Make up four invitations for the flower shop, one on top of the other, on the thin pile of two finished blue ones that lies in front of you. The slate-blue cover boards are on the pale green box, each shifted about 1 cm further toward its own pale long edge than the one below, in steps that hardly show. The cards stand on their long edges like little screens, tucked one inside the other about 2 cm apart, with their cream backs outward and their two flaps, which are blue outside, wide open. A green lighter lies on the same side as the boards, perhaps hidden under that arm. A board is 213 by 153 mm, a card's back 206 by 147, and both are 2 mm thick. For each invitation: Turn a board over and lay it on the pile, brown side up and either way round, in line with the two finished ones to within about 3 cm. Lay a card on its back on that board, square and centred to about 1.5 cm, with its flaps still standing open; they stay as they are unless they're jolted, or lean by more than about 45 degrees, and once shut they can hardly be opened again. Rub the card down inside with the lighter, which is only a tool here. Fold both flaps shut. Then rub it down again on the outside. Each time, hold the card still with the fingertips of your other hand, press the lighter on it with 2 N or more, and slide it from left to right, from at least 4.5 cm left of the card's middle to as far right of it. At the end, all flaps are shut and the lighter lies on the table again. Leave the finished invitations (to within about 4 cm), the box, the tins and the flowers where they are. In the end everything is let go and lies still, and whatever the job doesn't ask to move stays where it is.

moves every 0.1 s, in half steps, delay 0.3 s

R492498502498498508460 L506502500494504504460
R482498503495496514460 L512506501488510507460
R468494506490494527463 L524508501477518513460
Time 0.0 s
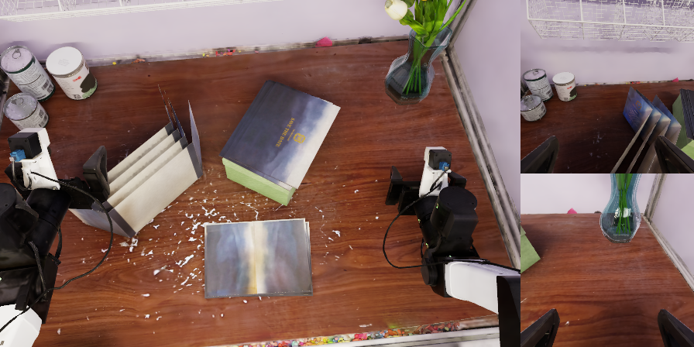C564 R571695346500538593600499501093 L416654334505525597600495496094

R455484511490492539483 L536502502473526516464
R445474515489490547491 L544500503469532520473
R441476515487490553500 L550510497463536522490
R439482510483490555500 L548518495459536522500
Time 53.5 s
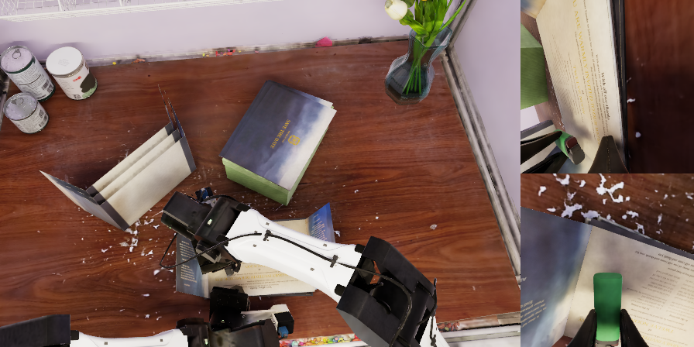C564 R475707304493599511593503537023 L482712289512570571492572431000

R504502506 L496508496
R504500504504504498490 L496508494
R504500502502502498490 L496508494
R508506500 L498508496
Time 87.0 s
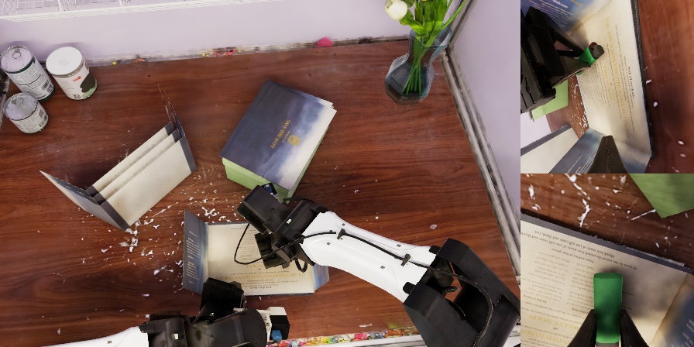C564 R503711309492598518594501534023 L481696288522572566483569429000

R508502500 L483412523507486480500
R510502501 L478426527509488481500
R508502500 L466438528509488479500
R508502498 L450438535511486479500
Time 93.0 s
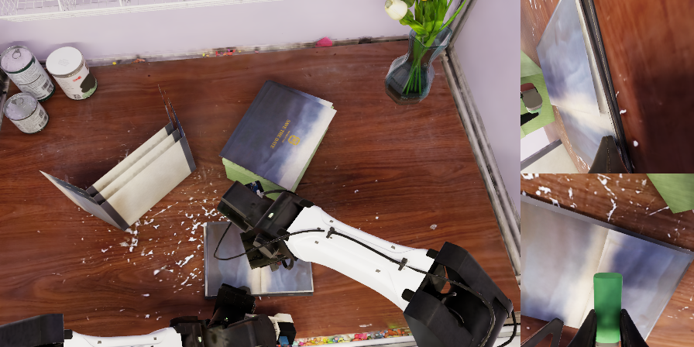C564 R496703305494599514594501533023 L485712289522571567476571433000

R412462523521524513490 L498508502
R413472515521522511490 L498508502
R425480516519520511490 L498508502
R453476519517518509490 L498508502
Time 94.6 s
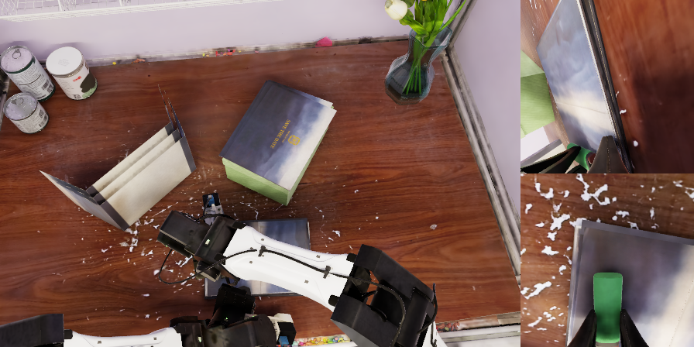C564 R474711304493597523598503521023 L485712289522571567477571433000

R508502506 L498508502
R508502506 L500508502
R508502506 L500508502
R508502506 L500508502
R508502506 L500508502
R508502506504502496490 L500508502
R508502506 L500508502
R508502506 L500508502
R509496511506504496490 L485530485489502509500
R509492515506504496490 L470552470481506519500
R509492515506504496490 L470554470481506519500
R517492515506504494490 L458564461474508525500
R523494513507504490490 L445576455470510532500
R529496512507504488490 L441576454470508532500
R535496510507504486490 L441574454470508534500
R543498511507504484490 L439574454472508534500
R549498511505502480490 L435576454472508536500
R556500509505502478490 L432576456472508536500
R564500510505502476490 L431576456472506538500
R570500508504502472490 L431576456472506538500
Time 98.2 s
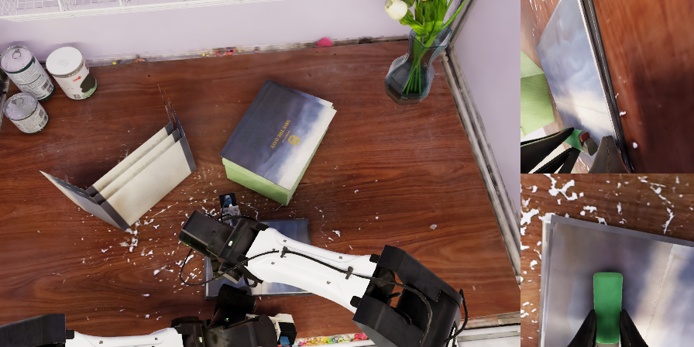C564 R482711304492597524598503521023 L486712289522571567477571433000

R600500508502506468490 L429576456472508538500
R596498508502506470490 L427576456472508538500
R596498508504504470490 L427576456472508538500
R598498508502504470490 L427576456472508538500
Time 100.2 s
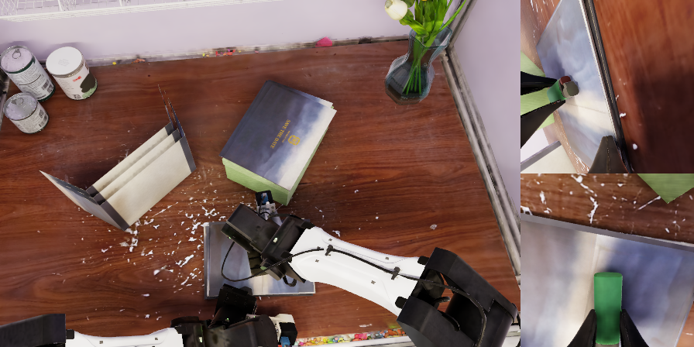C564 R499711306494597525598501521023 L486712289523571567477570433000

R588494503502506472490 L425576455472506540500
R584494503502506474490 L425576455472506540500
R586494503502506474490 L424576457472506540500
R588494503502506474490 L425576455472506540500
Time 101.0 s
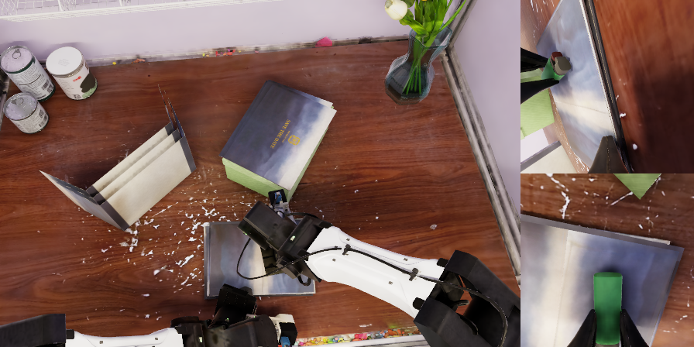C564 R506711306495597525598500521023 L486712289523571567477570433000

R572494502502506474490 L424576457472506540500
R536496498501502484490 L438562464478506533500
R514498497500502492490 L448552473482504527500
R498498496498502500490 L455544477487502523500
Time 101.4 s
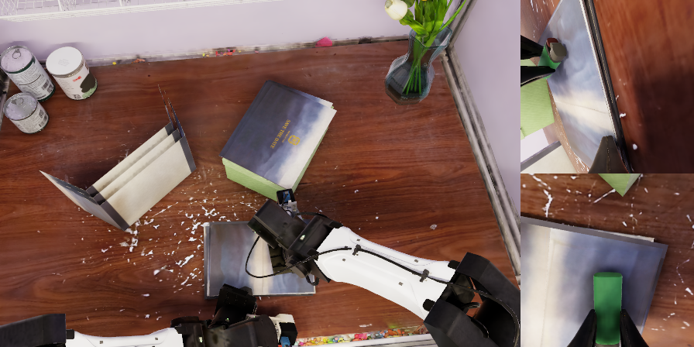C564 R509711306495597525598500520023 L486712289523571567477570433000

R488500495498502502490 L461540482487502521500
R490500495 L469532486491500517500
R492498498 L473528490493500516500
R494498498 L474526492495500514500
R494498498 L476522495495498512500
R494498498 L482518497497498510500
R494498498 L486514499500498508500
R494498498 L488510501500498506500
R492498498 L492508504502496504500
R494498498 L492508504
R494498498 L492508504
R494498498 L492508504
R494498498 L492508504
R494498498 L492508504
R494498498 L492508504
R494498498 L492508504
R494498498 L492508504
R487484511506504504490 L516488507504498492518
R483470523512504507490 L537468510507498480518
R480462529515504509490 L549456511510500475515
R483442523515504511490 L544444499504504474500
R485422521515504511490 L539424492504504474500
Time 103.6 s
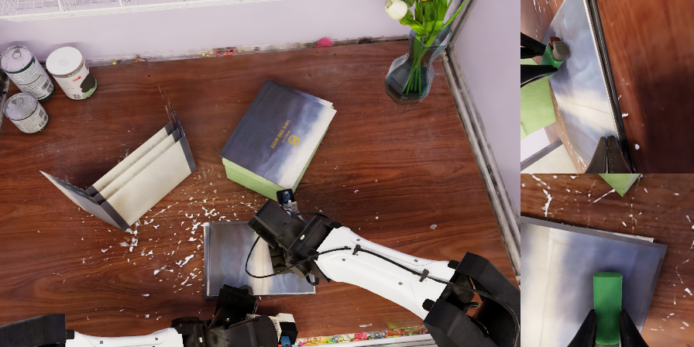C564 R509711306495597525598500521023 L486711289523569568478572434010

R513400515515506509490 L523388491502502472500
R539378512515506509490 L512356497502496466500
R564380510515506509490 L505350514498488462500
R580398511514506507490 L502360526496482464500
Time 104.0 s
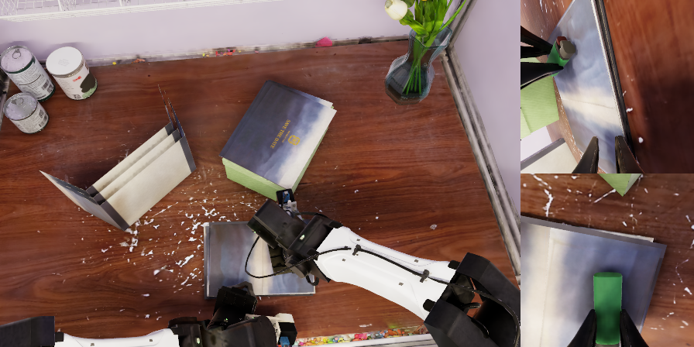C564 R509710306495597525598499521023 L485709288524570567477571434018

R588426503510504501490 L494382532492480467500
R590450495506502498490 L490392537490478469500
R591460493506500498490 L490390539490478465500
R588462495508498500490 L493386544492476463500
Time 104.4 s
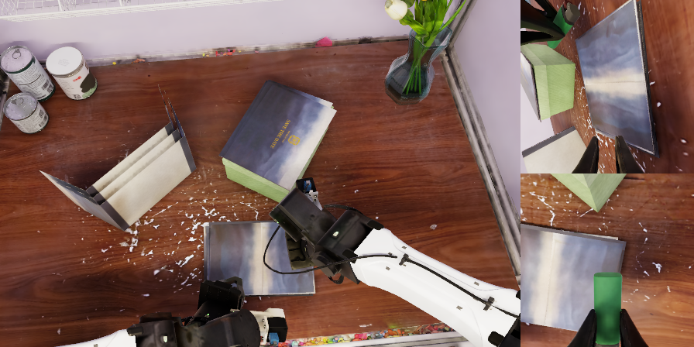C564 R518697307493595529598502518023 L481693288526571566485570430018

R586470495508498502490 L495386544494478464500
R582480495508496502490 L497386544494478464500
R583488493508496500490 L495386546496478464500
R552484497508494502490 L508404537502484466500
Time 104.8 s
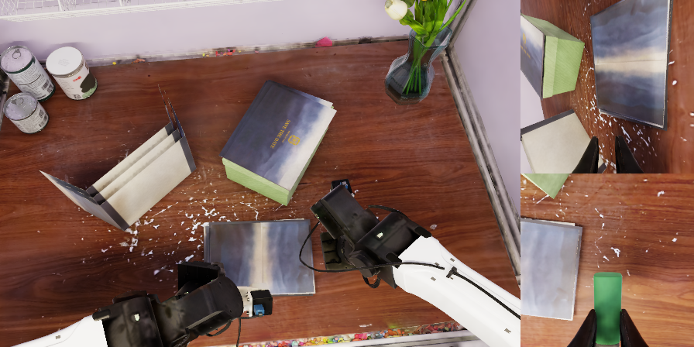C564 R533695304496596528599499516023 L474684292521576562497563423018

R548490497508494502490 L506404540502484466500
R550498499508494502490 L499402546502482466500
R558506495508496502490 L495390556502478462500
R552510501508496502490 L490390566502476462500
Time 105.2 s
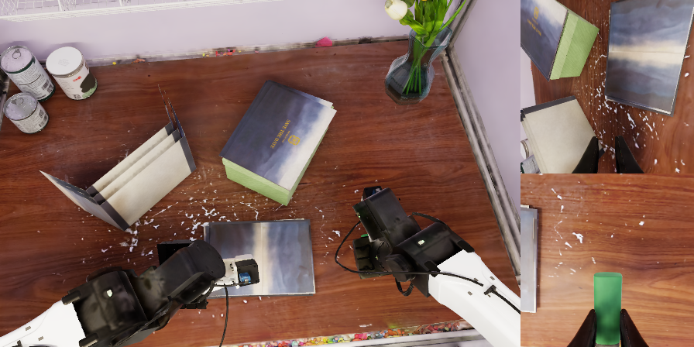C564 R546698302498597526599498515023 L469677296518580557509556418018

R540512506510494505490 L488398571500478464500
R525506512512494505490 L492412568502482468500
R511506515514494505490 L490422572502482472500
R499506520514494507490 L485430577502484474500
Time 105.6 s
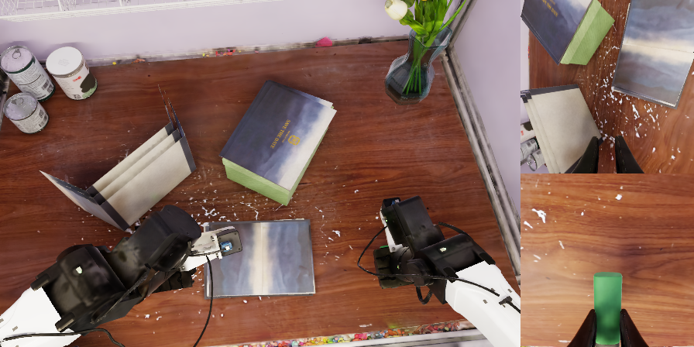C564 R556703297500598521599497515023 L462669302517583553525549416018

R497502522514496507490 L489432578504486474500
R497500522514498507490 L483442583503484476500
R495498524514498505490 L481450585501484476500
R495494522514500505490 L485454583503486478500
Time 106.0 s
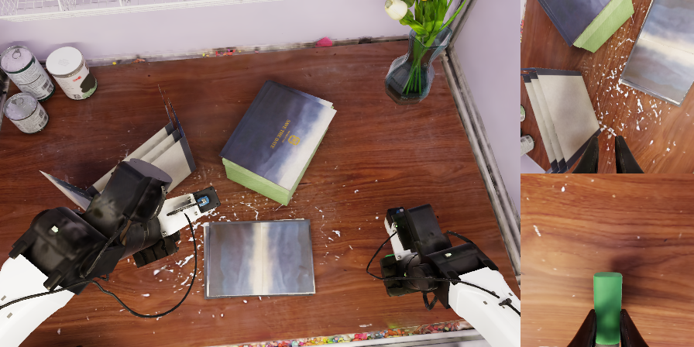C564 R559709295499598518598498517023 L455665309515588546541537416018

R495488524512500505490 L481460591503484480500
R494482526514502505490 L481464591503486480500
R494478526514502505490 L483464589505486480500
R496478526514502503490 L481466587507486482500
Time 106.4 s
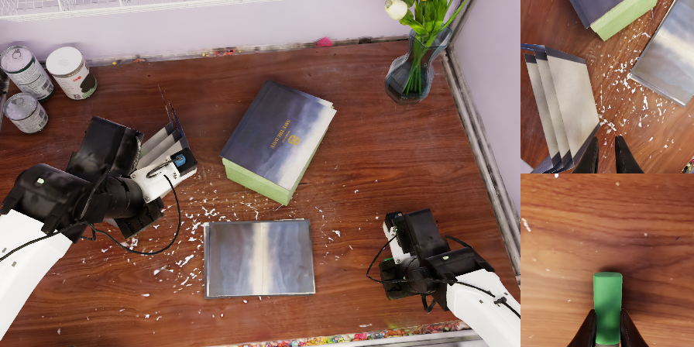C564 R560713294498598517598499518023 L448665317514592536553523419018

R497478524512502503490 L487464579509490483500
R497478524512502503490 L489462578511490485500
R497478522512502503490 L492462572513492487500
R497478520512502503490 L494464566517494489500
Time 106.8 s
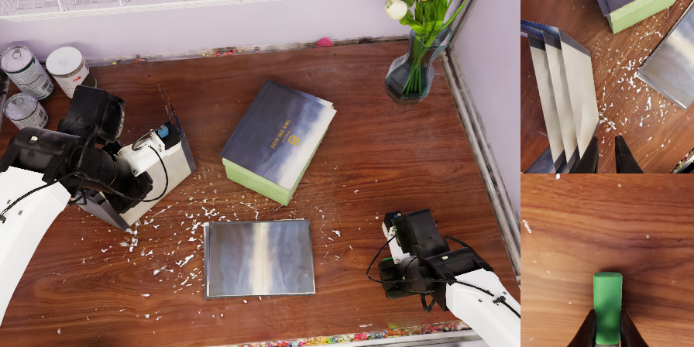C564 R559713295497598518598500519023 L442668325516595526563511423018

R499482518510502503490 L496464560517494491500
R499488514506502500490 L497466558517494491500
R500494508 L496466560517494491500
L494470560517494491500
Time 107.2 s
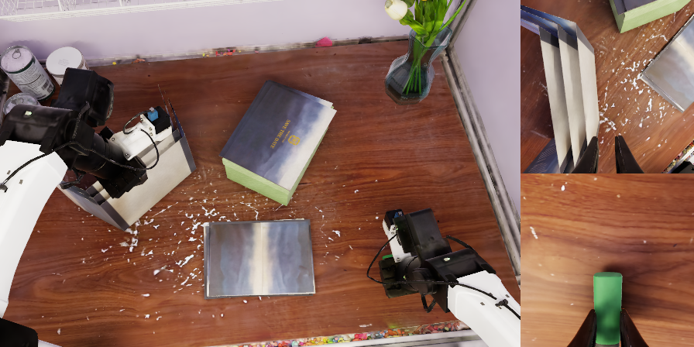C564 R559711296496598521598500518023 L439669329518596520568502426018

L494470560516492493500
L497468558520494493500
L501466554522496495500
L503464550524498495500
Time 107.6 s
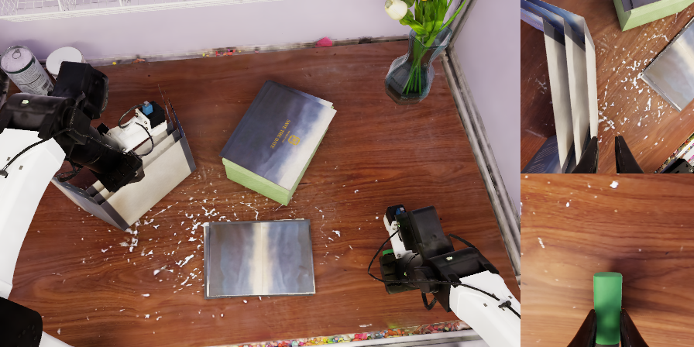C564 R559710298495597524598500518023 L438669330520597516570497429018

L503462552526498496500
L503462552526498496500
L503462554526498496500
L503468548524498497500
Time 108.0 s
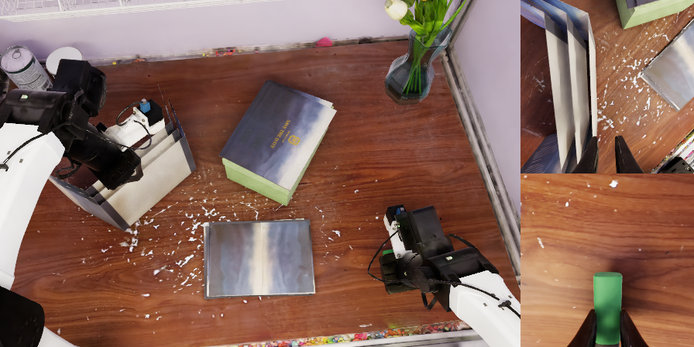C564 R559710298496597523598500517023 L437670331520597514571495430018

L504480538520498497500
L502492526512500499500
L501494516508500500500
L502496508
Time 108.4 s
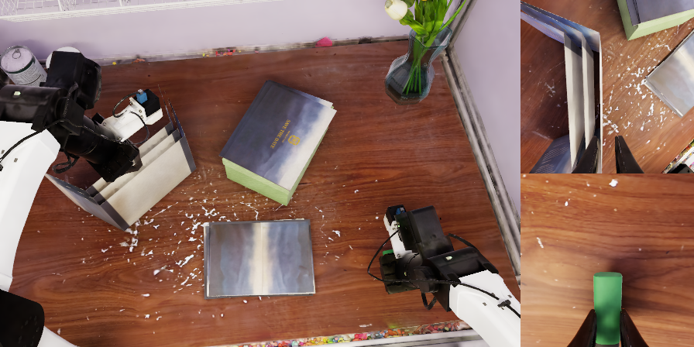C564 R559710298496597523598500517023 L437666335521595521571499430018

L500498504
hold
hold
hold
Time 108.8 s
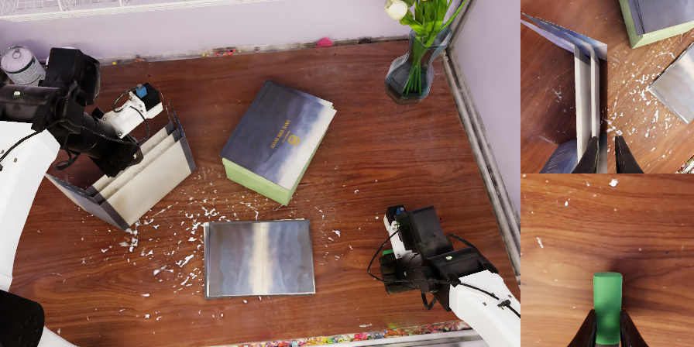C564 R559710298496597523598500517023 L438666337522594525572502430018

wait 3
R500514498500500500522 L498522498
R500526500500500500522 L498540498
R500524500500500500519 L498560496
R502520496 L496564496502498500500
R502488494 L496554500
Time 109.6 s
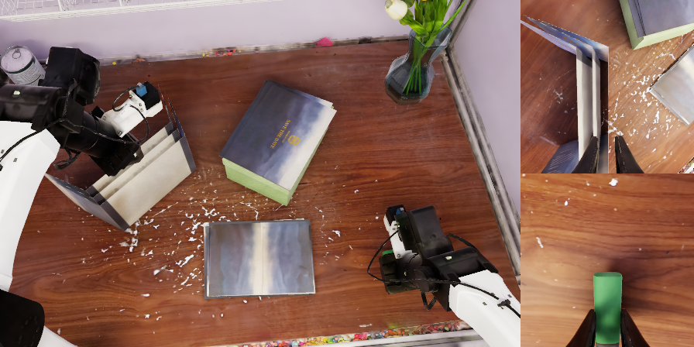C564 R559710298496597523598500517034 L438666338522594525572502430018

R505464490 L498544504510498499500
R507434488502498502500 L498526506512500499500
R506412492502500504500 L498516506512500499500
R509408488500500506500 L498512504510500501500
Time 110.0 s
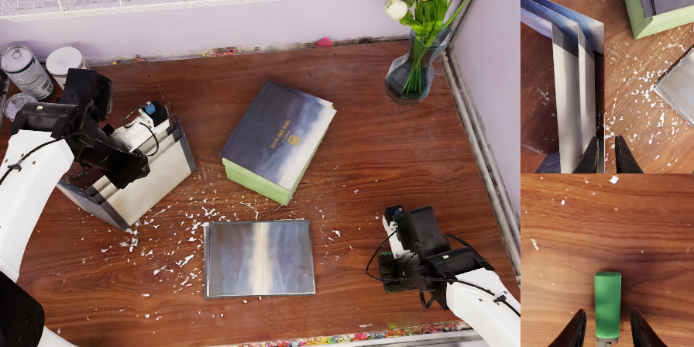C564 R559712298496597522598500517043 L438679336522595521572499430018

R507442480494500504500 L496504502508500500500
R494464492493502516500 L496498498506500500500
R480474507494506532500 L496494496
R468478530499510544500 L496494494
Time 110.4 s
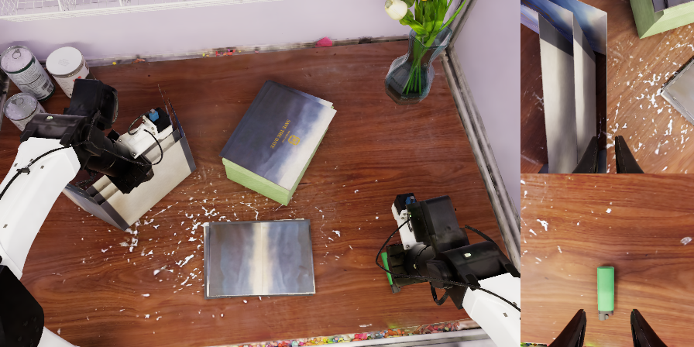C564 R559697300495596528599501516043 L438684337522595523572500430018

R457482546505512550500 L496494492
R449488553509512555500 L496494492
R444486559513512559500 L496494494
R444482565515514559500 L496496498
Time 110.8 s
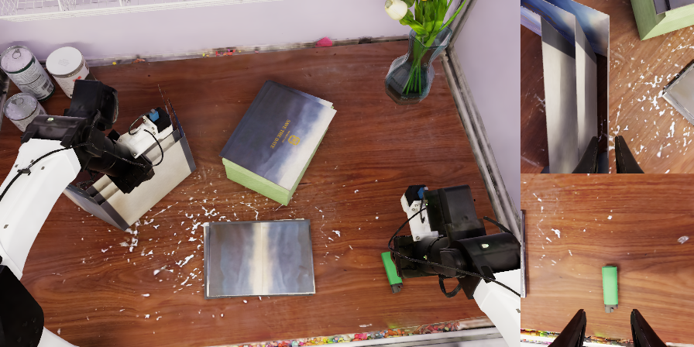C564 R558693301485595526599513510043 L438684338522595524572501430018

R444482565514514561500
R444484563514514561500
R446486561512516561500
R448486561512516561500
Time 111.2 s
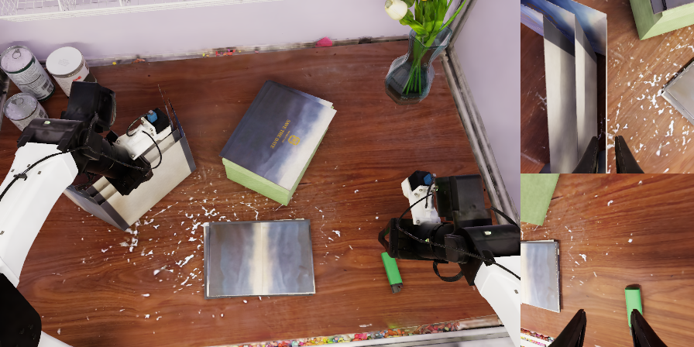C564 R553692309465588532593536503043 L438683337522594525572502430018

R450482563514516561500
R452478565517516559500
R452474565519516559500
R454470565519514559500
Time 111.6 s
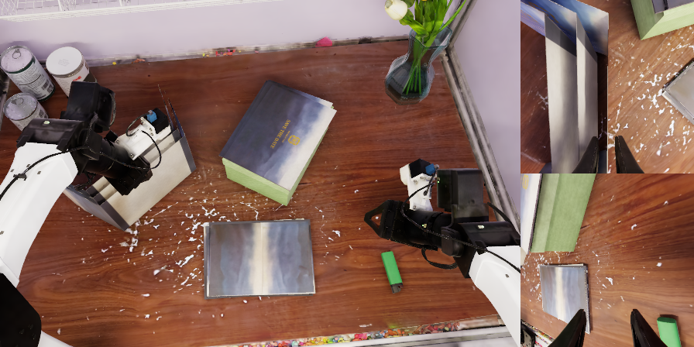C564 R546692318448576539581558495043 L437683337522594525572502430018

R454468563519514557500
R458466560519512553500
R459462556521512551500
R461460552521510549500
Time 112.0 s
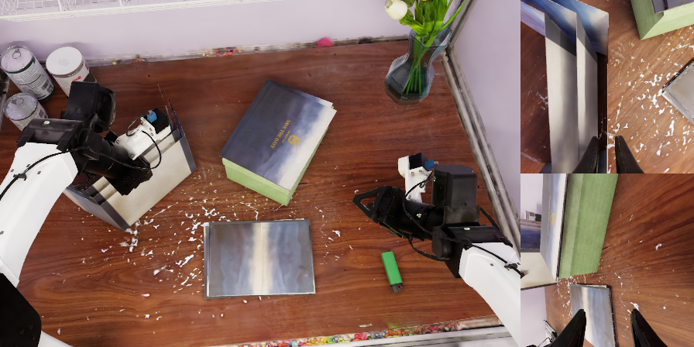C564 R540693327435560548563577489043 L437683337522594525572502430018

R463460548521510547500
R465458546521510545500
R465456544521510545500
R467456544523512545500
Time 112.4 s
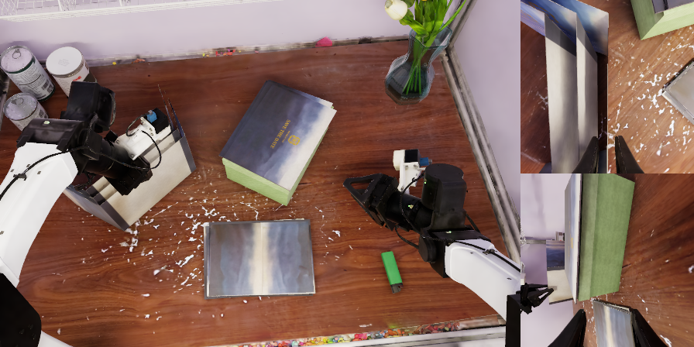C564 R535692335429543556543589486043 L437683337522594525572502430018

R471454544523514545500
R469458546522514541500
R469456546522514533500
R473452544522510527500
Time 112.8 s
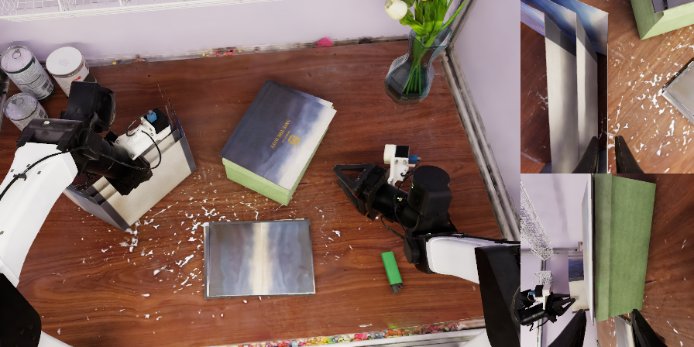C564 R530692342425527561524596487043 L437683337522594525572502430018

R478450541523508519500
R484460531519506511500
R487474523516506507500
R489482515512504505500
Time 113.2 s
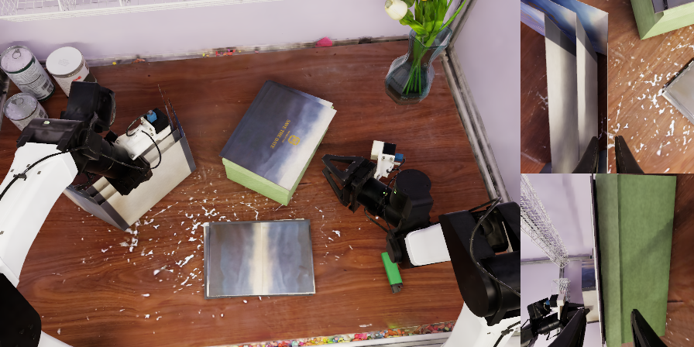C564 R524692348425515565509599488043 L437683337522594525572502430018

R491488514510504503500
R491490514510502503500
R489488515510502501500
R489492515508502500500
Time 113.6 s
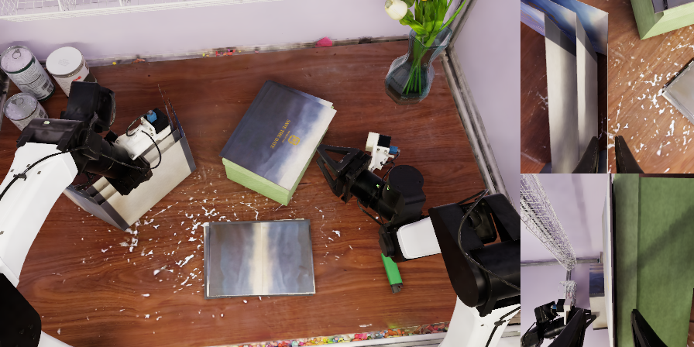C564 R521690352426510567505599491043 L437683337522594525572502430018

R491492510508502500500
R496496506506502500500
hold
hold
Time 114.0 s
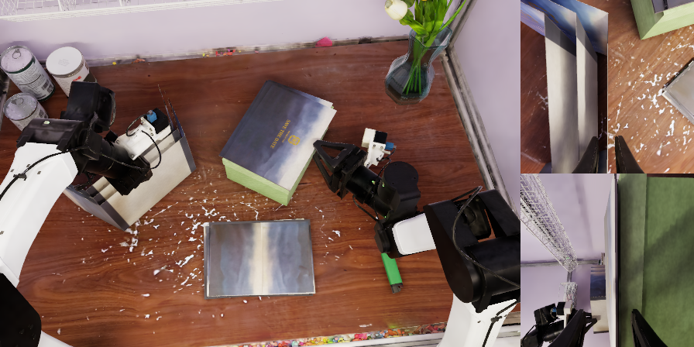C564 R520689354426508567505600493043 L437683337522594525572502430018

R502494500506502500500
R500496500506500500500
R500494500506500500500
R500494500
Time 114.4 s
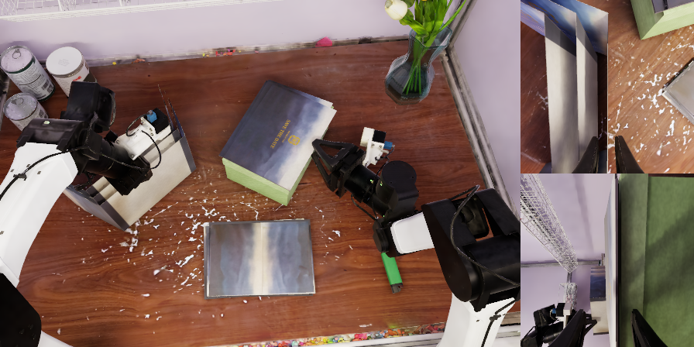C564 R519689354427508568505600493043 L437683337522594525572502430018

R500492500
R500494500
hold
hold
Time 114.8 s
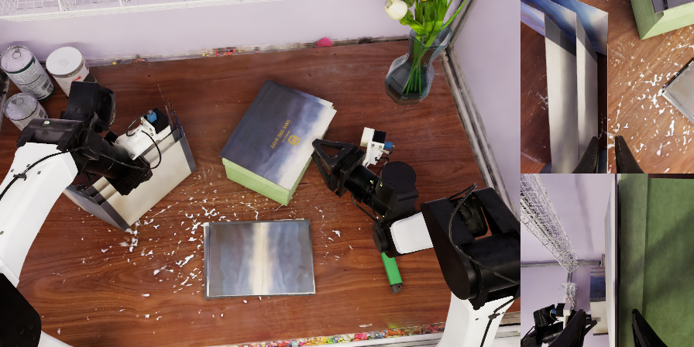C564 R519689355427508568505600494043 L437683337522594525572502430018

hold
hold
hold
R500502498500500500460 L500502500500500500482
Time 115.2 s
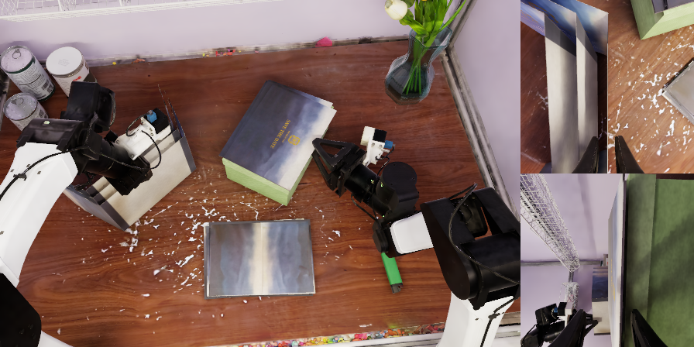C564 R519688355427506568504600496043 L437683337522594525572502430018

R500502498500500500460 L500502500500500500482
R500502498500500500477 L500502500500500500494
hold
hold
hold
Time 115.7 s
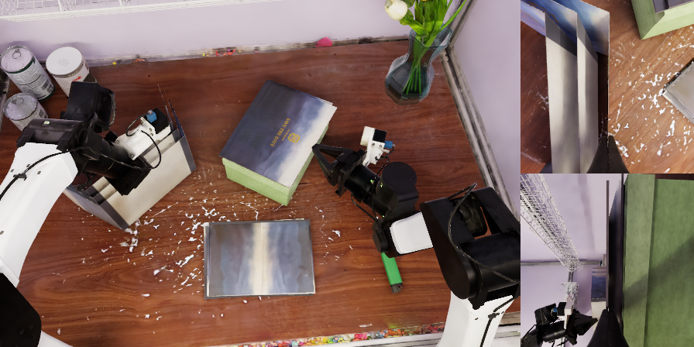C564 R519688355427506568505600496001 L437683337522594525572502430002

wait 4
R504486492 L508484494
R509470488 L515466489
R515442479 L532442470
R522416471 L549418453
R519418477 L557418445
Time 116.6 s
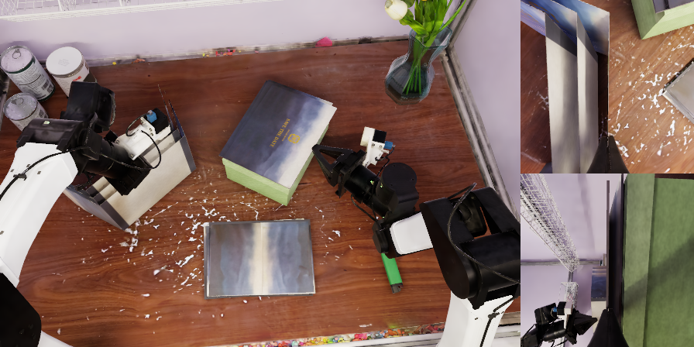C564 R519688354427506568505600496001 L437683337522594525572502430002

R515442485 L547426451506496498500
R513478491 L534444460508492498500
R509498490490500497499 L524458471506492498500
R509490490494498498499 L520468475506492498500
